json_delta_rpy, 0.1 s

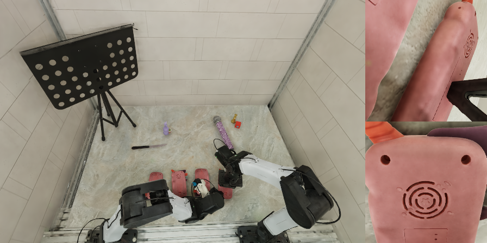R 208 -189 36, -1 -1 -100, -17 -98 2, 3. L 170 -156 32, 53 -64 -56, 36 -42 83, 0. Camera -106 53 902, 63 -4 -78, -3 -100 3

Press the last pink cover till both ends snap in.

{"right": {"position": {"x": 1.4, "y": 0.7, "z": 9.6}, "rotation": {"roll": 0.1, "pitch": -0.2, "yaw": 0.0}}, "left": {"position": {"x": 0.6, "y": -1.5, "z": 2.6}, "rotation": {"roll": -0.3, "pitch": -0.2, "yaw": 0.0}}}
